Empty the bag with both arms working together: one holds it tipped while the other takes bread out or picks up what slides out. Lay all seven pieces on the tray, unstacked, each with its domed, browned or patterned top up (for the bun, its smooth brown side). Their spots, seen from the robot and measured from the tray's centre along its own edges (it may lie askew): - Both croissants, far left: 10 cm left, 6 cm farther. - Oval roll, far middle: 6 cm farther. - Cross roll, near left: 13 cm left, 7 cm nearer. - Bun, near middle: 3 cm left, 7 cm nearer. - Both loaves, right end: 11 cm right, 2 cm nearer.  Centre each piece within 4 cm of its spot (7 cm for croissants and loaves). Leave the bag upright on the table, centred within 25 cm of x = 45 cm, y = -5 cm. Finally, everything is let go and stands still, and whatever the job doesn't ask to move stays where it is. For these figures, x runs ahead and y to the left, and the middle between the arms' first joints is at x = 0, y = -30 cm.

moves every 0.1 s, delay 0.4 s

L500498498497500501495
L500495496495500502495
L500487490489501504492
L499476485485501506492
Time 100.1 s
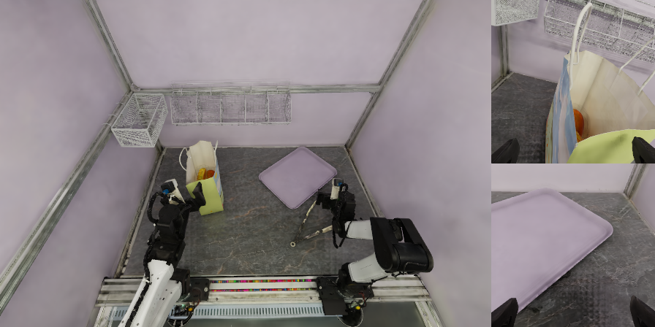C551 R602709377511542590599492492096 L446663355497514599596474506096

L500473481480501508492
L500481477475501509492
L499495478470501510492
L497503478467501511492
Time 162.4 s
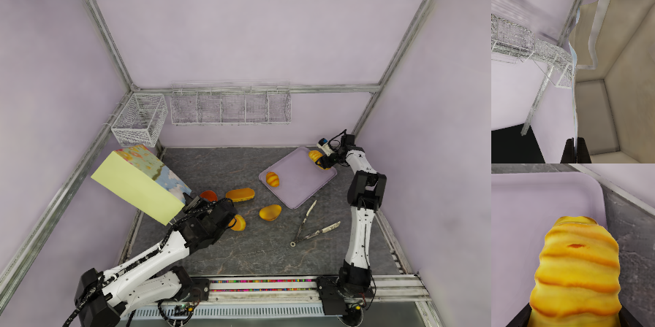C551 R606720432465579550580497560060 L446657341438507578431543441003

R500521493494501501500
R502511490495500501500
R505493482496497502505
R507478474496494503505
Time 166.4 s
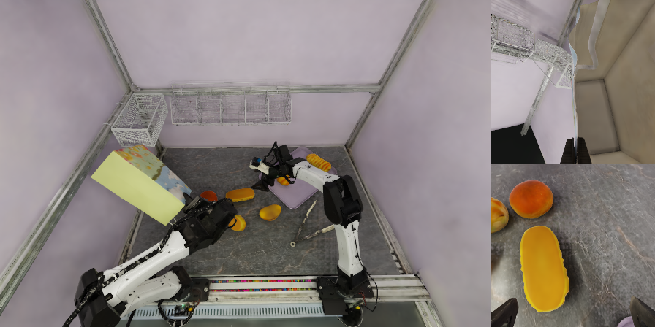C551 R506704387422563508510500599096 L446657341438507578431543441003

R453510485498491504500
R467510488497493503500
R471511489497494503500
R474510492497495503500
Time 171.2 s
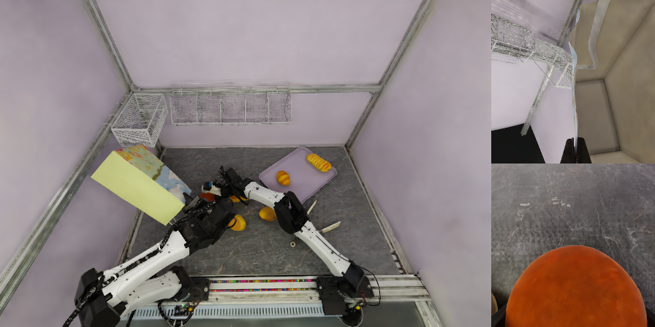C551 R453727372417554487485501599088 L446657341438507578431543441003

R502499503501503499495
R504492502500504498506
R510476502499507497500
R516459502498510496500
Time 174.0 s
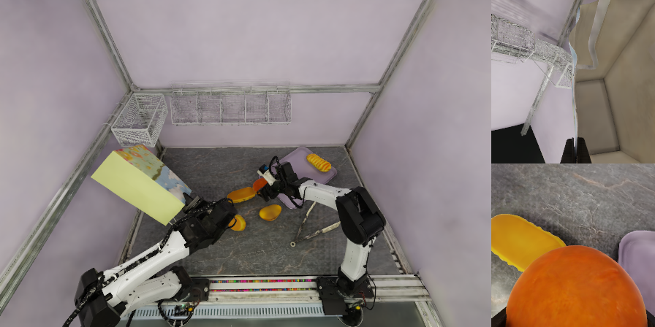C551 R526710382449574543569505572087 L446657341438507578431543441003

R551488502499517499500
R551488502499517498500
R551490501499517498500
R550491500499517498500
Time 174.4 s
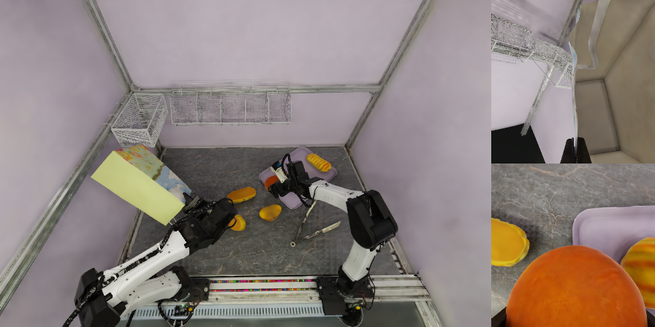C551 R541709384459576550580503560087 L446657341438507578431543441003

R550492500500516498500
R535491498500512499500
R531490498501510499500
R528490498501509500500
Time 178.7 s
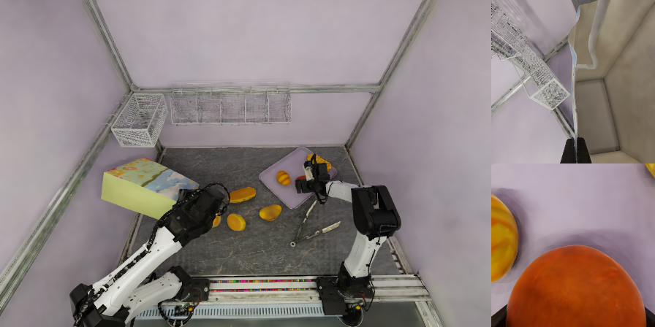C551 R578722395490581558598498520096 L443657345445533577468576444003

R500475484496496499500 L501483510505495472498
R499462481494493498500 L501482510505495474498
R497464485494492498500 L503486508504496478498
R485468495491487496500 L502484509505496478498
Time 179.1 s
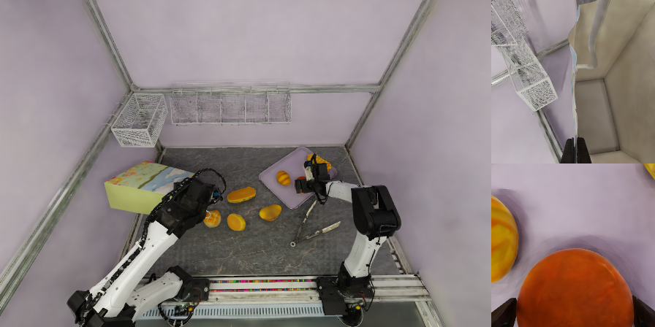C551 R578722394490581558598498520096 L442651348449543575494585447003

R475474502486484495500 L501482510505495476498
R464484509483481494500 L499480511507494475498
R456500510481479494500 L501480512507494474498
R463517499480482494500 L503487509506496479498
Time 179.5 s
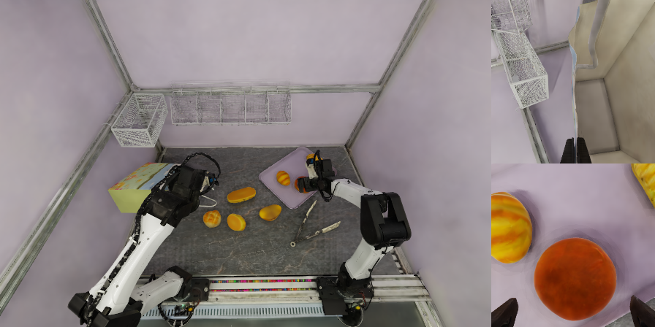C551 R578709391489583554597497525096 L441645351454551573517586451003

R465525497479483494500 L503488511506496478498
R466523501480483494500 L502488512507495477498
R471517503485486496500 L502488510506496481498
R475517498487487496500 L502486512508495479498
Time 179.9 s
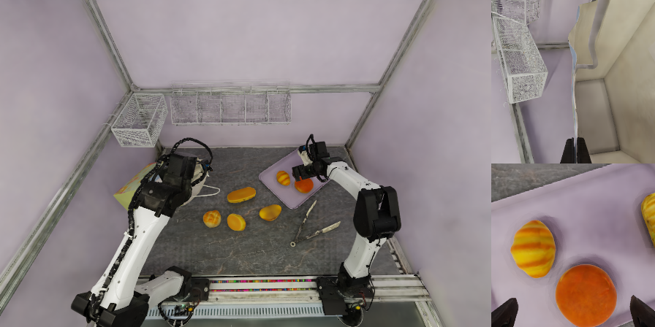C551 R568702398485588545592496538096 L439640354458555572536583458003

R481519491487489497500 L502486513508495477498
R486515494490491498500 L499485516509493474498
R489514493492493499500 L500485517510493473498
R492512491493495499500 L501487518511493472498
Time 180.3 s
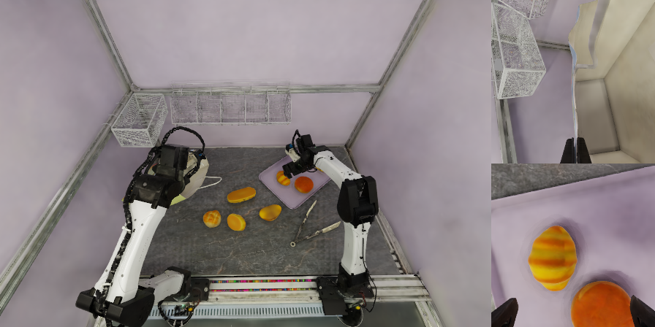C551 R560706402485594532587497549096 L437638357463560571554576464003

R492510493495495499500 L502488518511494472498
R492509495496495500500 L501490520512494471498
R491510496496495500500 L501492522513494471498
R492509496496496500500 L501493524514494471498
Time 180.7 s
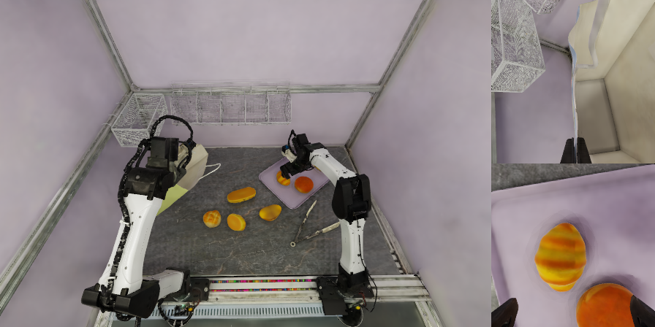C551 R559707401486595527586498551096 L434636360467563571571566474003

R495506497497497500500 L501493527515494471498
R498502498 L501499529515495471498
L500505530515495472498
L500510531515496472498
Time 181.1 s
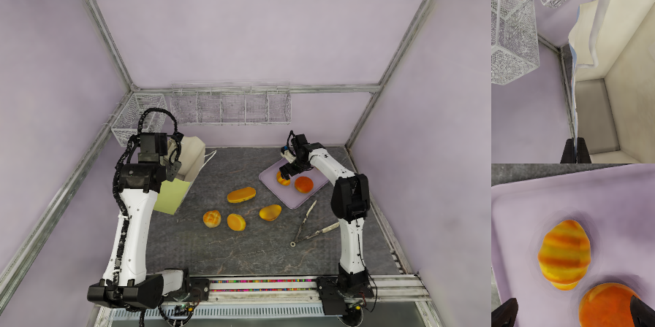C551 R558709401485596525584499554096 L431637363475566571587547486003

L500509532516497472498
L501512532515498476498
L503516532514499481498
L506508527513501487498
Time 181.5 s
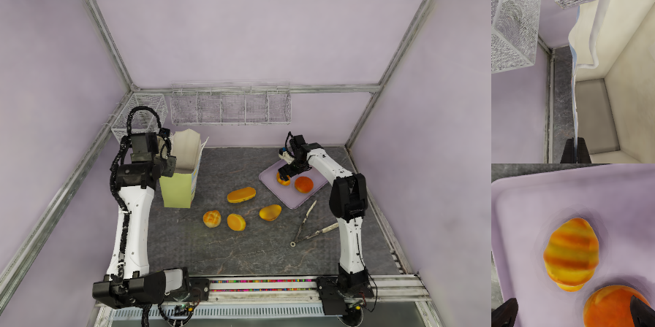C551 R557710400485596523583500556096 L428642368483567573597525499003

L505511527510502492498
L503512529509503495498
L502512527507503497498
L503515532504503498498
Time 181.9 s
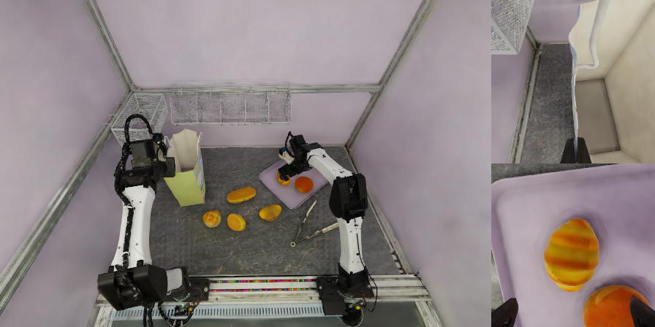C551 R557710400485596523583500556096 L427653373492566574600506506003

L503512537503503498498
L503506546502503499498
L503498552502502499498
L504492541503502500497
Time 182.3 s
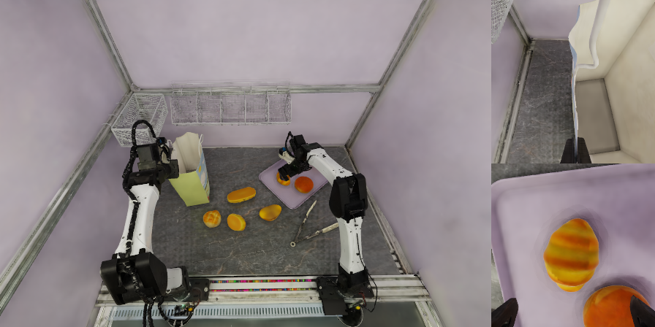C551 R557709400485596523583500556096 L427662378493568573600502507003

L504495534502502500497
L503498530501502499497
L503503528
L504507523
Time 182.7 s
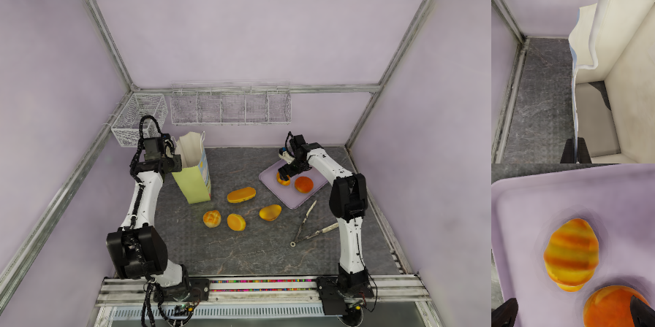C551 R557709400485596523583500556096 L426666392495570571600502506003

L505507513501502499514
L505508511501502499508
L505507510501502499529
L505501509502503499521
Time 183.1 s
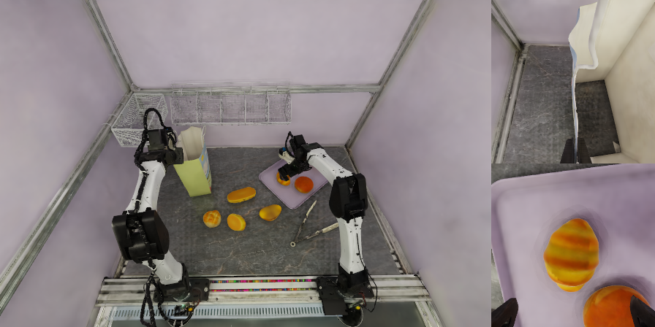C551 R557710400485596523583500556096 L426666398494570571600502507003

L505498507502503499517
L505497506502503499505
L506488502502503499500
L506479499502503499500
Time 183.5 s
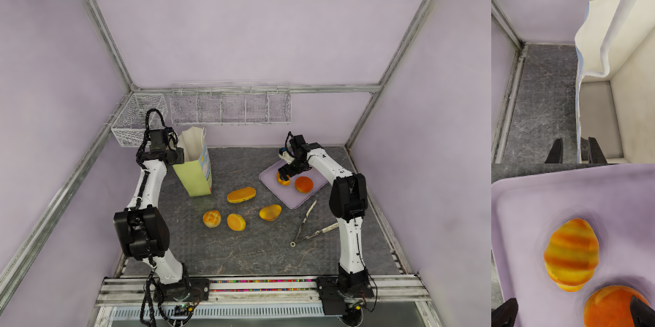C551 R557710400485596523583500556096 L426668399493571570600502507033

L506466492502503499513
L505454488504503499513
L505460489504503499507
L506461478504503499536
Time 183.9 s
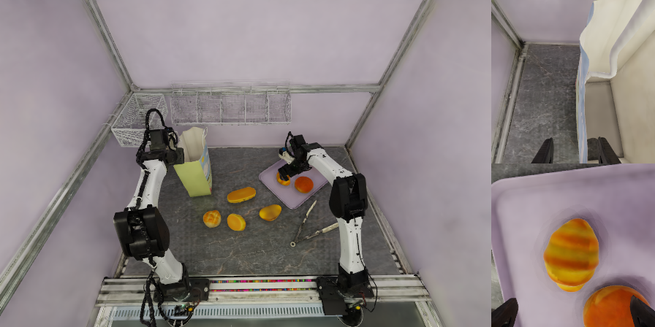C551 R557710400485596523583500556096 L426667398493572569600502507041

L506463469504503499536
L506466470505503499519
L503470465505504499511
L502481460504504499511
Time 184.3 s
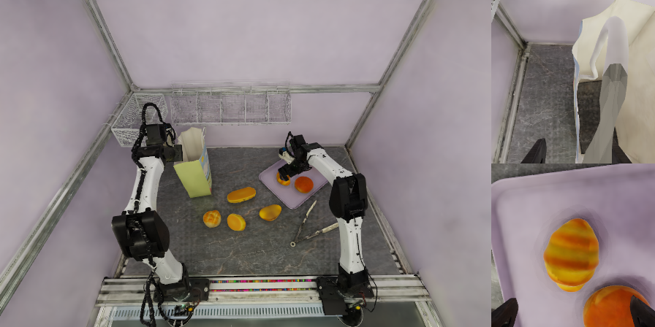C551 R557710400485596523583500556096 L426661395493573568600502507067

L501491456501504499506
L501496455501505499500
L501497456501507499500
L501500460501507499500
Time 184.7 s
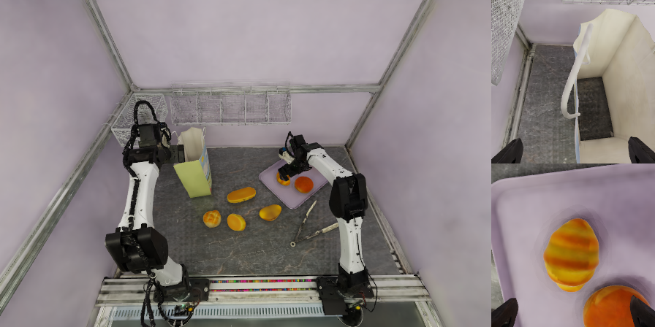C551 R557710400485596523583500556096 L426652385493571570600502508096

L501505462500509499500
L501509463500509499500
L501512464499510499500
L503511468500510499500
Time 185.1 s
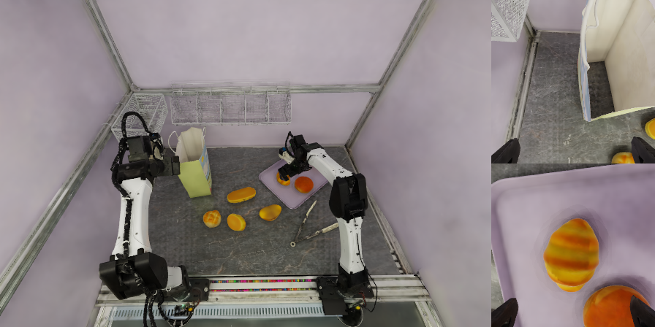C551 R557710400485596523583500556096 L424653369493573568600502509096

L505509474501510499500
L506508479502510499500
L506506484502509499500
L506503488502508499500
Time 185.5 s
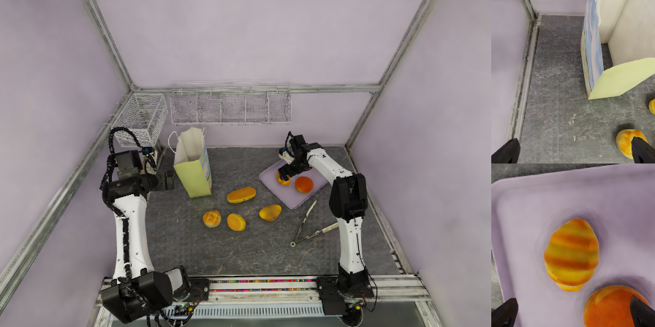C551 R557710400485596523583500556096 L421658357494575566600502506096

L507501492503508498500
L506501493503507498500
L506501494503507498500
L507501494503507499500
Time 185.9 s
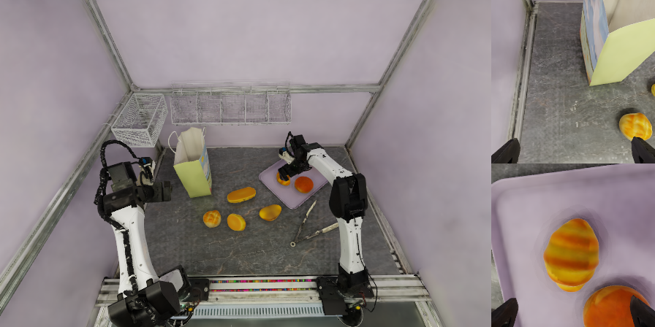C551 R557710400485596523583500556096 L420661350496577564600502503096

L507501494503507499500
L507501494503506499500
L506499497503506498500
L507498500503505498500
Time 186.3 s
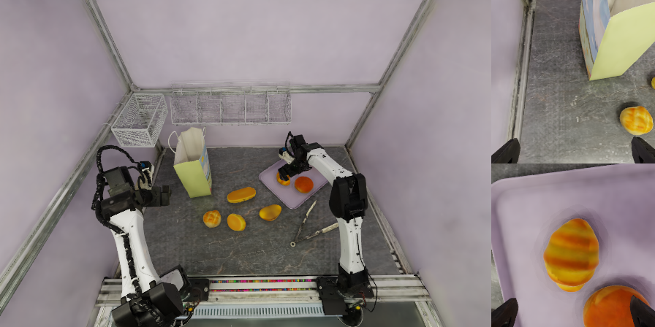C551 R557710400485596523583500556096 L420663347498577564600502501096

L507497502504505498500
L507497503504505498500
L507496503504505498500
L506496503504505499500
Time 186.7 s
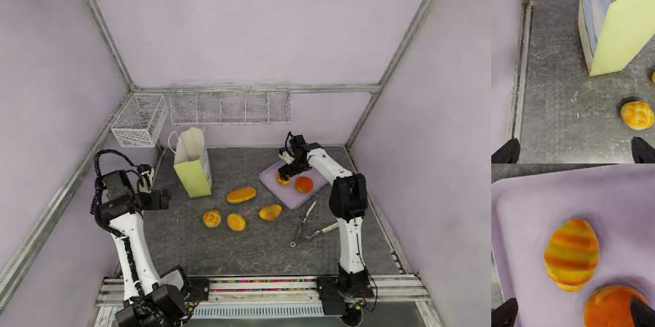C551 R557710400485596523583500556096 L420664345498578563600502500096

L505496502503504499500
L503497502503503500500
L502498502
L500498502
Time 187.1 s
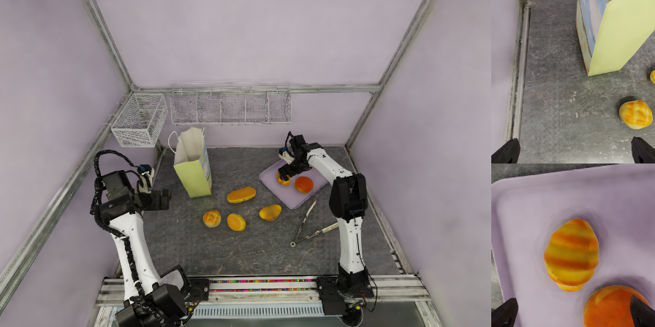C551 R557710400485596523583500556096 L420664345500577564600501498096

L499498502
L498498502
L498499501
L499499501
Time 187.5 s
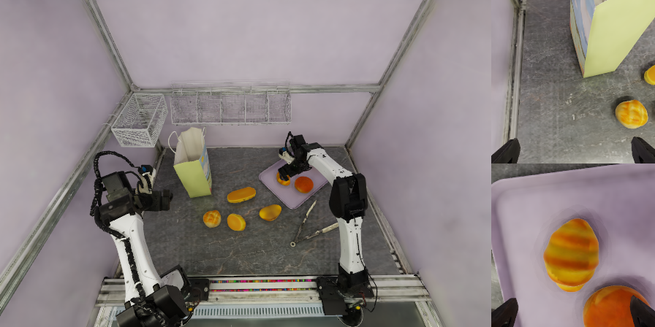C551 R557710400485596523583500556096 L422663345503576565600500495096

hold
hold
hold
R499503500500503500500
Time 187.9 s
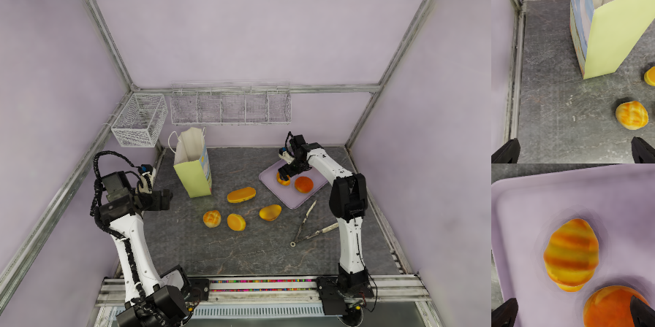C551 R557710400485596523583500556096 L421663345502575566600501495096

R498506501500506500500
R495514503500512500500
R493523503500517500500
R491534504499516499500
R491541504498515499500
R495541507498511499500
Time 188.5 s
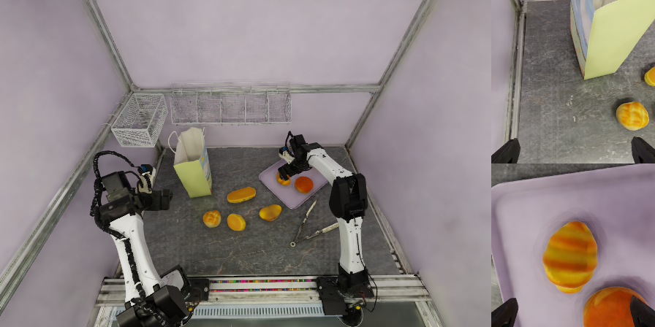C551 R557710401485596525585500552096 L421663345502575566600501495096

R498538507499507499500
R499528505500505500500
R499519504500503500500
R500511501500502500495
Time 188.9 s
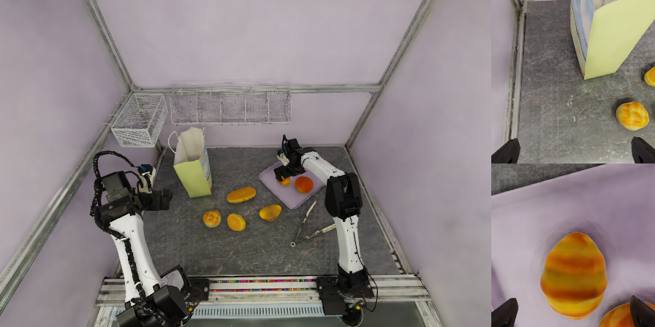C551 R553721403489596525591500541096 L421663345502575566600501495096

R500508499500502500495
R501505498500502499492
R501505497499502499492
R502505496499502499492
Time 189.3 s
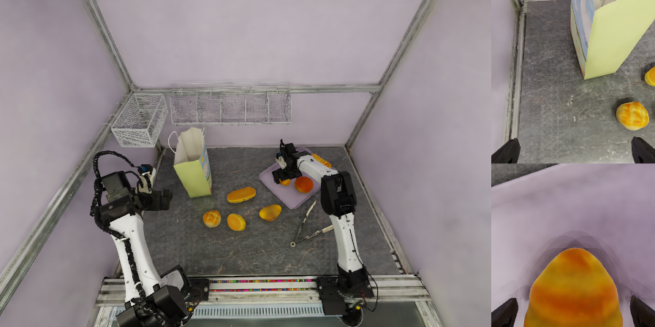C551 R553726405489596526592500539093 L421663345502575566600501496096

R501505495498502499492
R501505495498501499492
R500503496499501499492
R501495495499499500492
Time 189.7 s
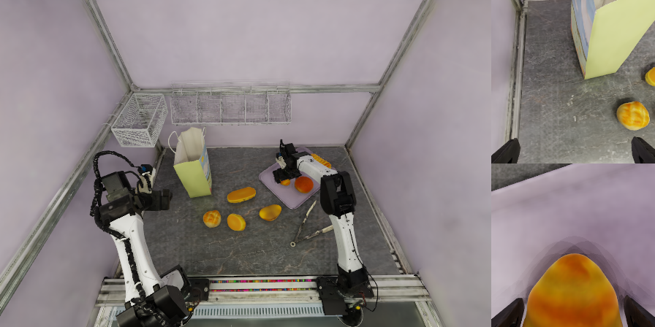C551 R552726406489596527592500539083 L421663345502575566600501496096

R500486495499497500492
R499467493499493500492
R497450489499488500492
R485442485501483500492
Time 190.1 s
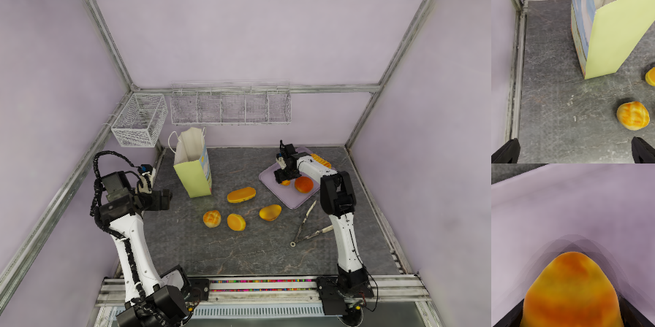C551 R553727405490596526593499538071 L421663345502575566600501496096

R472437482503480502492
R472445484504482503492
R476456489504486504492
R486466494503490503495
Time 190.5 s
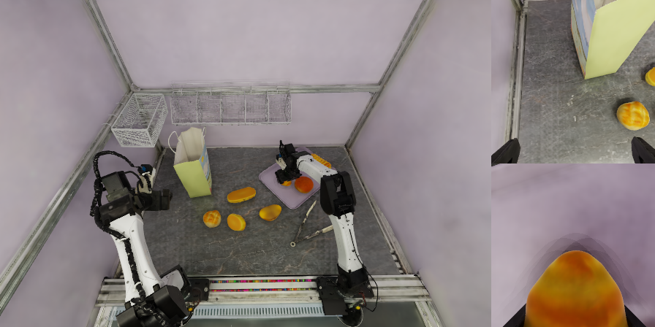C551 R553724402491597522590499543061 L421663345502575566600501496096

R490471496503492503495
R492470499504494503506
R494472501504495504500
R494472502504496504500
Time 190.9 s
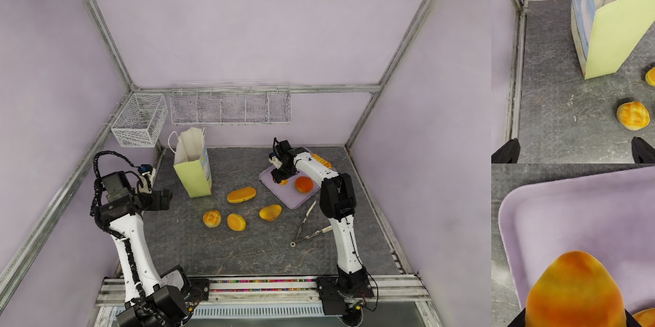C551 R545717397488597520584499555058 L421663345502575566600501496096

R494471502505496504500
R494471503505496504500
R494472503505496504500
R494472503505496504500
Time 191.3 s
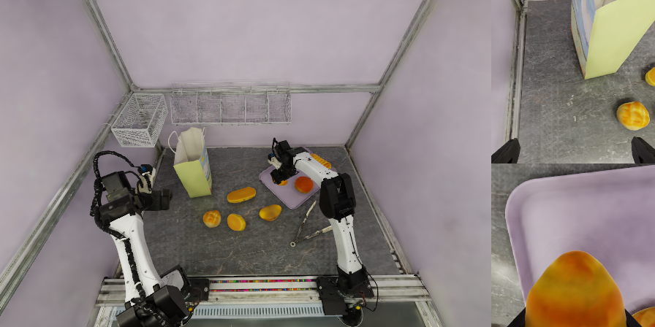C551 R545717397488597519583499556058 L421663345502575566600501496096

R495474503505497503500
R496479502504498503500
R498489501
hold
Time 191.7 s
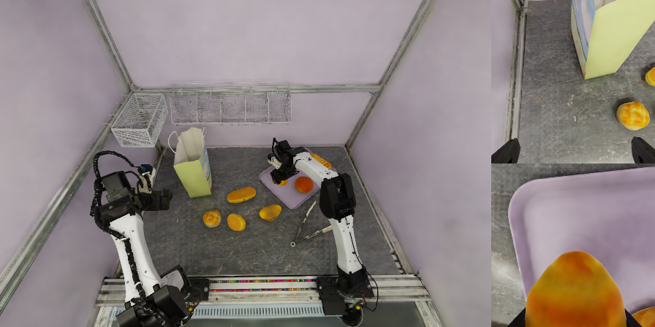C551 R544715397487597519582500558058 L421663345502575566600501496096

R501506499
R501506499
R501506500
R501506500
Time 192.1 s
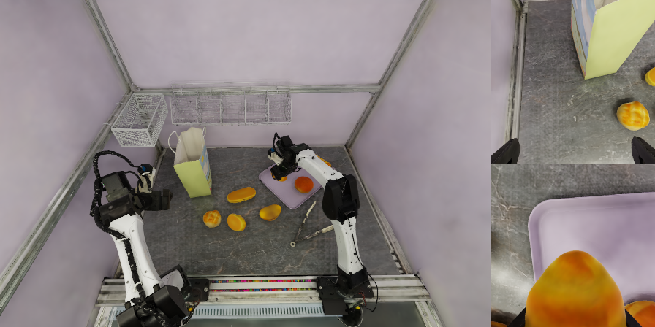C551 R543708398483596523580500559058 L421663345502575566600501496096

R501506500
R501505500
R501505500
R501505500
R501505500
R501505500
R501505500
R501505500
R501505500
R501505500
R501504500
R500503500
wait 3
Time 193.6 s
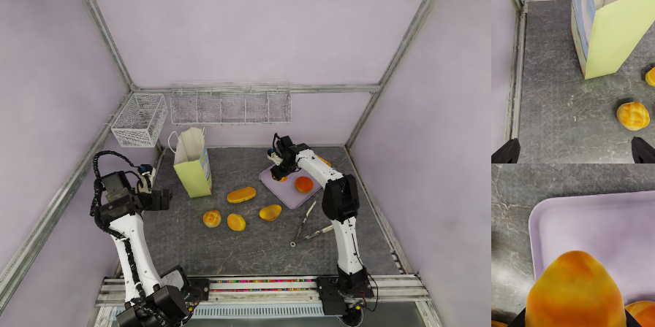C551 R543709397483596523580500559058 L421663345502575566600501496096

R497505504
R495510509
R491522514
R487527520
R488527518
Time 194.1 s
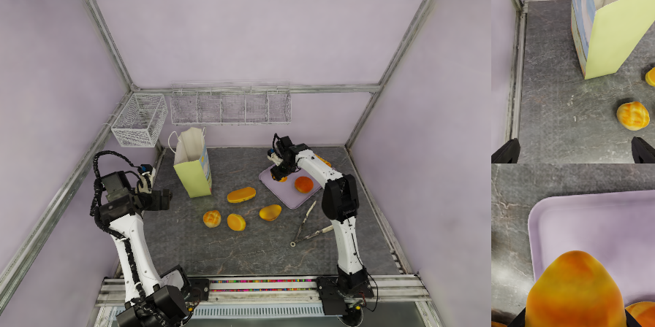C551 R543709397484596522580500559058 L421663345502575566600501496096

R490525514503500501500
R492516509504500501500
R494512506503501501500
R495508503
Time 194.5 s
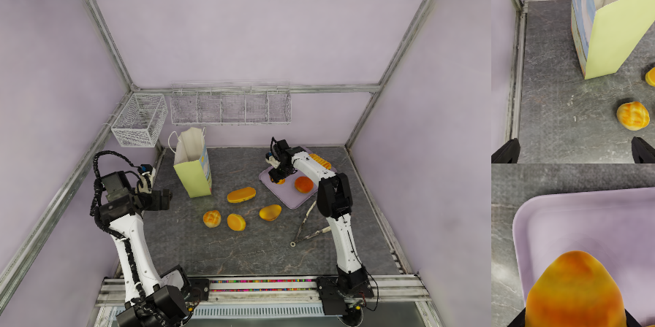C551 R542721400485597519580501560058 L421663345502575566600501496096

R496505502
R497502501501501500523
R497501499501501500523
R498499498500501500514
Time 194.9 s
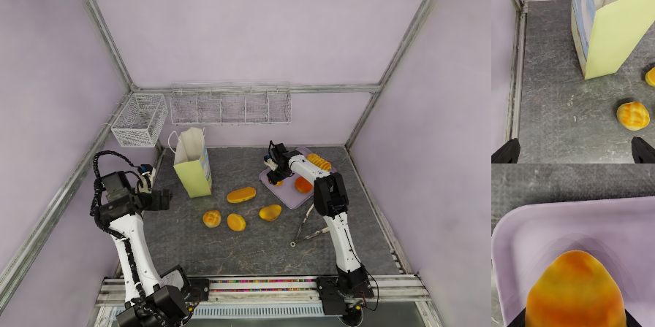C551 R540726403484596521580500560058 L421663345502575566600501496096

R498498498
R501485496501499500500
R503475493
R502460485502495501508
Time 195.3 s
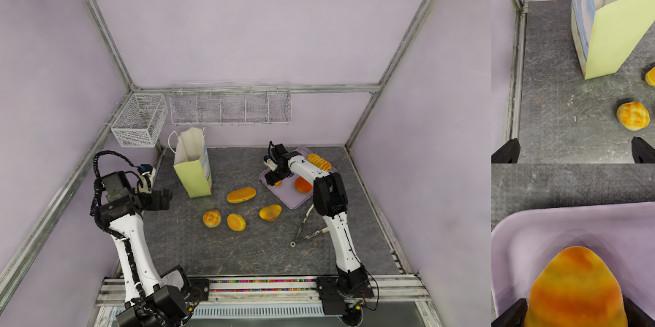C551 R540727403484596522580500560081 L421663345502575566600501496096

R499443478503492502508
R487439474505491503512
R475442472506491504508
R470457471504491503500
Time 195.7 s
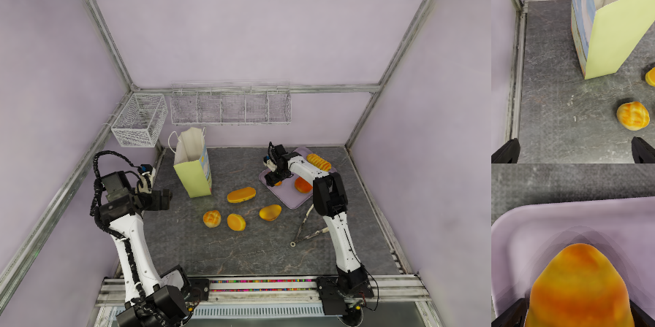C551 R541726400485597520580500560086 L421663345502575566600501496096

R467471468501493502500
R469478468500496502500
R470478468501498502500
R469476469502499502500
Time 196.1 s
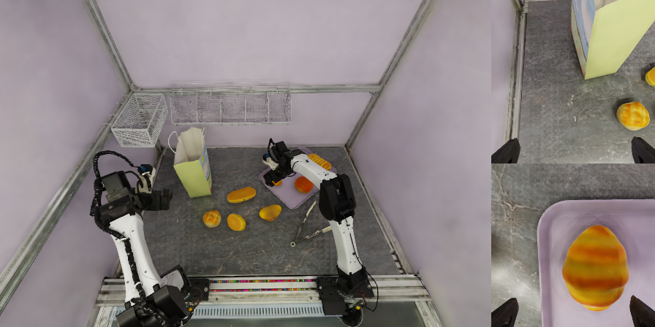C551 R535713395481595524575499566096 L421663345502575566600501496096

R467474471504500503500
R468475474504501503500
R469478475504501503500
R469478476505502503500
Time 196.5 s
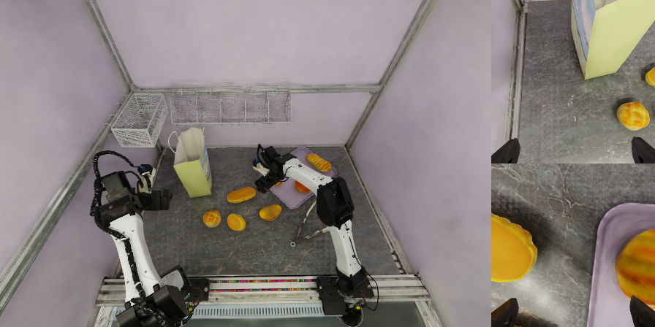C551 R524713384480596520570501571096 L421663345502575566600501496096

R469479477505502503500
R468478476505501503500
R467477477505501504500
R468477478505502504500
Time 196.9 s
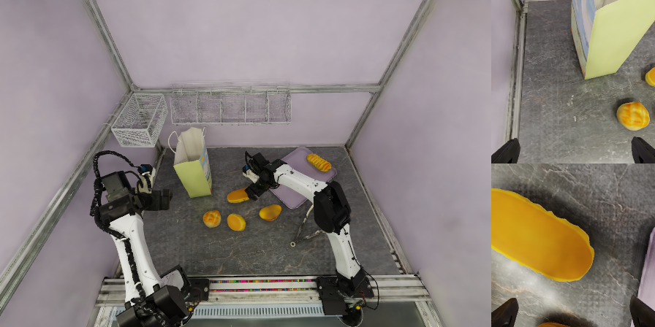C551 R511713373479596519568501573096 L421663345502575566600501496096

R466477479505502504500
R464477480505502504500
R464478481505502504500
R465486480504502503500
